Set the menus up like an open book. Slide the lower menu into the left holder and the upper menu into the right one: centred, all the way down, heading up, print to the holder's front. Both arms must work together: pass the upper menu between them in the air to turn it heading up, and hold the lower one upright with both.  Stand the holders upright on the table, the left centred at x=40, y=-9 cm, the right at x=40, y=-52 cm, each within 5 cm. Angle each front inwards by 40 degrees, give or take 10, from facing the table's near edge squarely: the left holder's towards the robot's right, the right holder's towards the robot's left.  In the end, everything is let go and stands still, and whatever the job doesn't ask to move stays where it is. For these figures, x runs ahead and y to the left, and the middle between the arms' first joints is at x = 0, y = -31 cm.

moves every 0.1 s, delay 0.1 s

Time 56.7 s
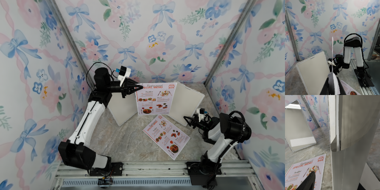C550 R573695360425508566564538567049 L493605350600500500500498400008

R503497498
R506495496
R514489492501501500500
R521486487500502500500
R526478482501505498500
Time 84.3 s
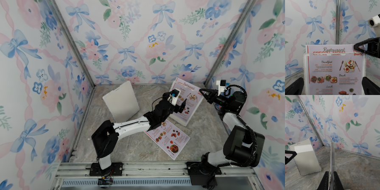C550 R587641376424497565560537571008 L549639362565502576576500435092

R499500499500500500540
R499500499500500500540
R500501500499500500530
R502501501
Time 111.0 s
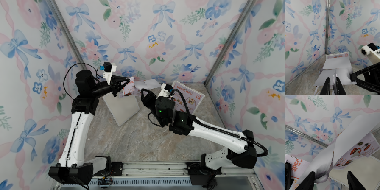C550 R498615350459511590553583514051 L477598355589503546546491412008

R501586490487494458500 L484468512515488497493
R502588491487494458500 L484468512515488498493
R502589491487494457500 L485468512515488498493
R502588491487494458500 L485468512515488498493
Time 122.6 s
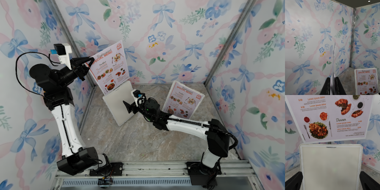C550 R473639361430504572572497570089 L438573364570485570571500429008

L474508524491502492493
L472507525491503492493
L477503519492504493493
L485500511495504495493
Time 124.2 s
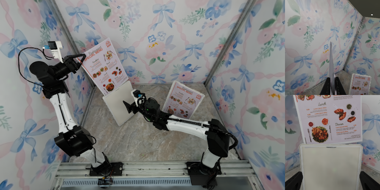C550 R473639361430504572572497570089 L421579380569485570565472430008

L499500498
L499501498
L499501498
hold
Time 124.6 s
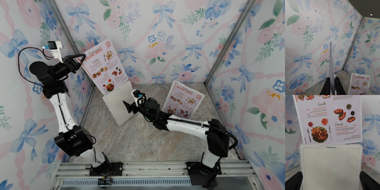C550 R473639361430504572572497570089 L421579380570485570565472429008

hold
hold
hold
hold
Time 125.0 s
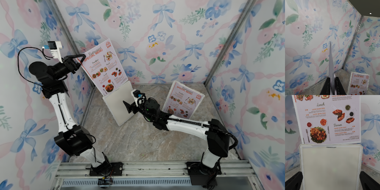C550 R473639361430504572572497570089 L421579380571486569564472428008

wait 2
L499500500
L498500499
L498503498
L498505497
L500509497
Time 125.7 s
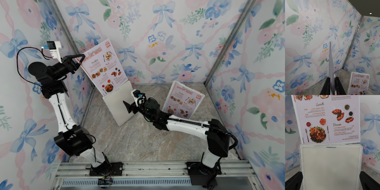C550 R473639361430504572572497570089 L420579379571486569564473428008

L501513497
L505514498497500500493
L509512497498500502493
L514511500497500504493
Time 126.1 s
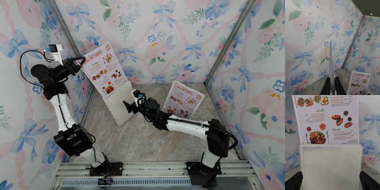C550 R473639361430504572572497570089 L419583381570486570564470429008

L516514504495500504493
L518517509493500504493
L517517511492499504493
L514524508494498504493
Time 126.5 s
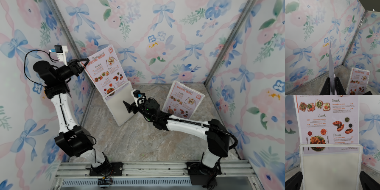C550 R473639361430504572572497570089 L422587382571491569564469430008

L510534508494497503493
L506532507494497501493
L506528500497497501493
L509519494500498502493
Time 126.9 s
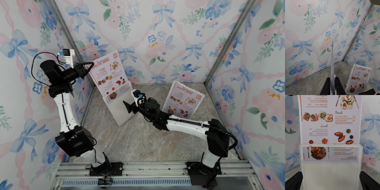C550 R473639361430504572572497570089 L425595385571498570565464433008

L510517491502499503493
L510511491504499503493
L509508492505500503493
L509505493505500503493
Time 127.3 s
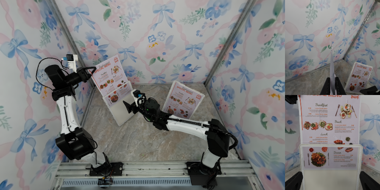C550 R473639361430504572572497570089 L426602384570500571566462435008

L509503493505500503493
L509503493504500503493
L509503492504500503493
L509504493504500503493
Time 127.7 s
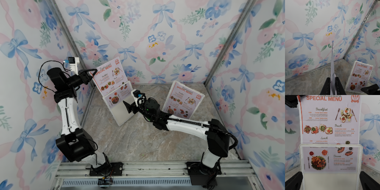C550 R473639361430504572572497570089 L427605383570499571566463435008

L508503494504500503493
L507500494504500503493
L506498495504500503493
L506497495504500502493
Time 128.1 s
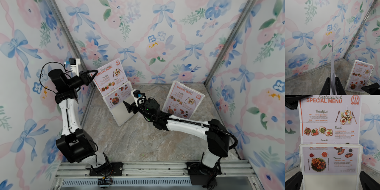C550 R473639361430504572572497570089 L427606383571500571566463434008

L506498495503499502493
L506498495503500502493
L506497495502500502493
L504497497
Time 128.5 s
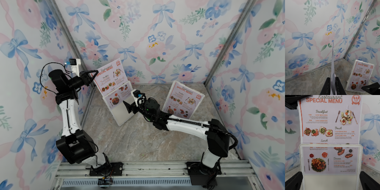C550 R473639361430504572572497570089 L428606383570499571566465434008

hold
L500502501
L499503501
L499503501
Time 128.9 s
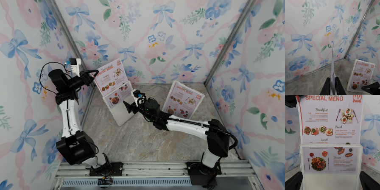C550 R473639361430504572572497570089 L429605382570499571567468433008

L500503501
L500502501
L500502501
hold
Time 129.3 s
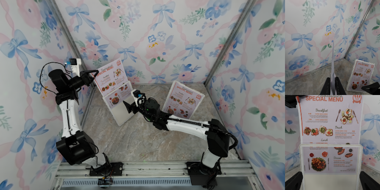C550 R473639361430504572572497570089 L429605382570499571567467433008

hold
hold
L501507499
L503513497
L507525494
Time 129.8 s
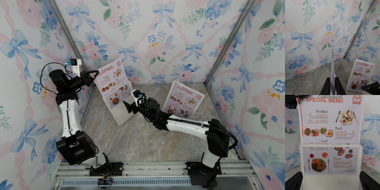C550 R473639361430504572572497570089 L429607382570500571567465434008

L510529490503500501493
L510521490506500502493
L509519490507499503493
L509520490508499503493
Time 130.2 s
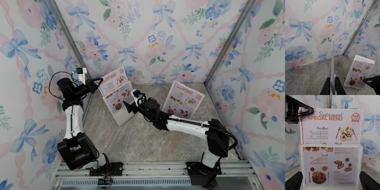C550 R473639361430504572572497570089 L432619380571501571565460436008

L509521490507499503493
L508520491507500503493
L506515493507500503493
L505513493507500503493
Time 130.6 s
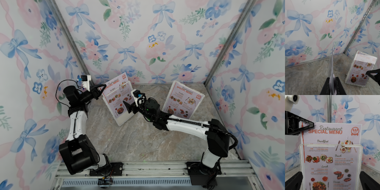C550 R473639361430504572572497570089 L435631377570501571566461436008

L505509494507500503493
L504505495507500503493
L503502495507500503493
L503500496506500503493
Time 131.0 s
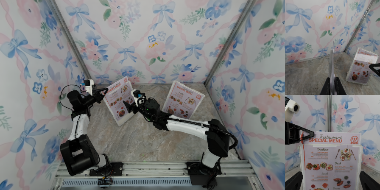C550 R473639361430504572572497570089 L436637375570501571566461435008

L503500496506500503493
L503500496505500502493
L502499497505500502493
L502500497504500502493
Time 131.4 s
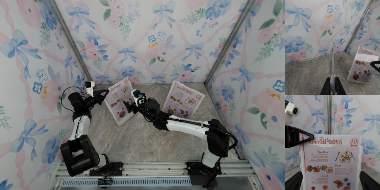C550 R473639361430504572572497570089 L437639375570500572567464435008

L502503497
L502503498
L502503498
L502503499
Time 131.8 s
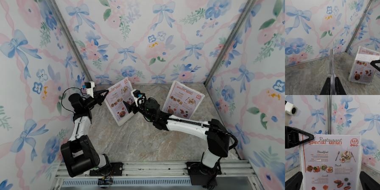C550 R473639361430504572572497570089 L437639374569499572568466434008

L502503499
L502503499
L502503499
L502503499
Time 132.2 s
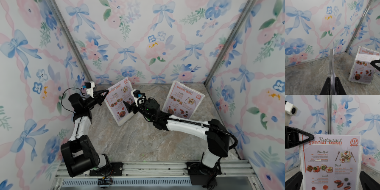C550 R473639361430504572572497570089 L437639374569499572568467434008

L502503499
L502503499
L502503499
L501503500
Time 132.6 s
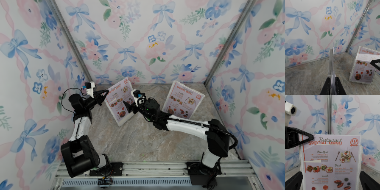C550 R473639361430504572572497570089 L437639374569498572568468434008

L501503500
L501503500
L501503500
L500503500
L500503500498501499540
L500503500498501499540
L500503501498500499530
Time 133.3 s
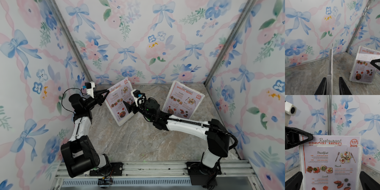C550 R473639361430504572572497570089 L437640374570499572568468434033

L498497501
L497493501
L497492501503499501500
L497493501503499501500
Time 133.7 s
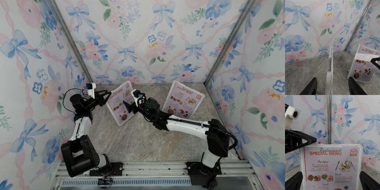C550 R473639361430504572572497570089 L438642374570500571567465434049

L497493501503499501500
L498493501503500501500
L499493501
L499494501
L499495500
L500498500
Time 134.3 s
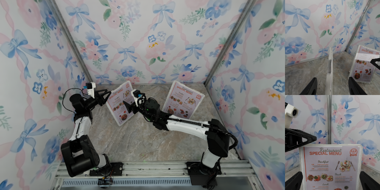C550 R473639361430504572572497570089 L438640374570499571567467434049

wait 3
R504500499 L496499497500498500500
R507500498 L493498495500497500500
R517500495 L487495489500494502500
R527501492 L483492482500492504500
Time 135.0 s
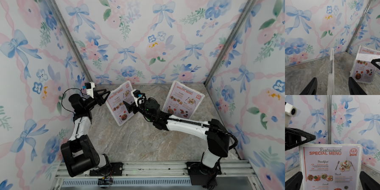C550 R473639361430504572572497570089 L437640374569499572568467434049

R538495488 L483488475501488507500
R543486486502500504500 L485487471501486508500
R544483485502499504500 L494488471500483510500
R543485485502499504500 L500491472499481511500
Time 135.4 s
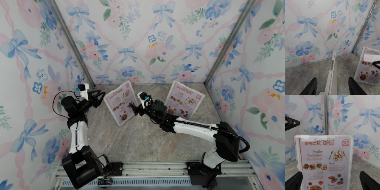C550 R484643359432508573573497569089 L431633366560500580577475441049

R540489485502498503500 L506496473498480511517
R535493486501498502500 L507501476497481511517
R528495487 L507506481496483509509
R522497489 L504511486494485508519
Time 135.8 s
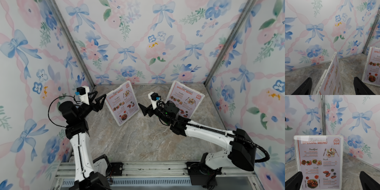C550 R496640356432505573573498568089 L434626357548502588587486452066

R517501490 L501512489494487507519
R515502492 L501510490495489507510
R513503492 L500508491496490506500
R512501492 L501506491497492506500
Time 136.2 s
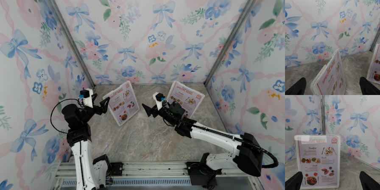C550 R502639355432504573573498569089 L437626352538507592592492462085

R510501493 L500505493498493505500
R509500494 L500504493498494505508
R509501494 L500505493498494504508
R510502493 L501504492498494505500
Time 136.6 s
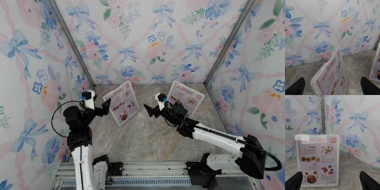C550 R504639354431504573573498569089 L438626349534508594594496466088

R508501494 L501502493499495504500
R506501495 L499503496499496503500
R504501496 L498504498499497502500
R504501496 L498504498499498502500
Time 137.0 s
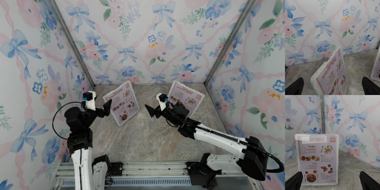C550 R506639353431504572572498569089 L439626348531510595595497469092

R504501496 L499504498
R504501496 L499503498
R503500496 L499503498
R502500497 L500502498
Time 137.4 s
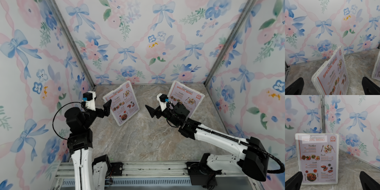C550 R507639353431504572572498569089 L439626348530510595596498470092

L501502499
hold
hold
hold
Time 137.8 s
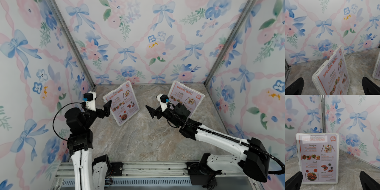C550 R507639352431504572572498570089 L439626347529511595596499471092

hold
hold
hold
hold
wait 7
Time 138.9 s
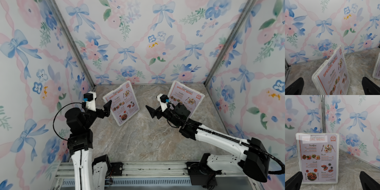C550 R507639352431504572572498570089 L439627347529511595596499471092

done
